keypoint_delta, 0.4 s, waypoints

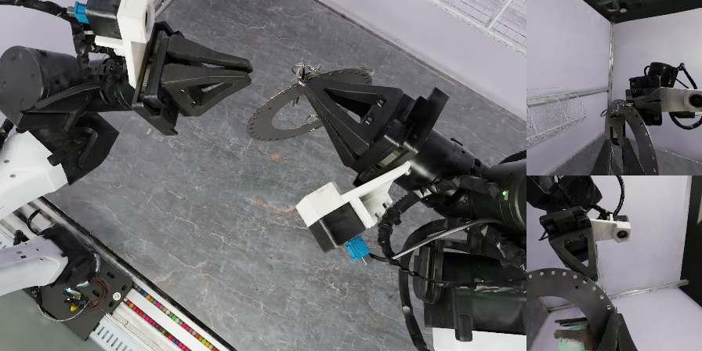R 51 317 166, -82 -11 56, 18 -98 7, 2. L -26 342 201, 94 -33 -9, -11 -6 -99, 9. Camera 769, 0 96 27, 100 0 0

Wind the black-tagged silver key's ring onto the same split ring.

R516502484510505512512515517 L464510498514535526507536526
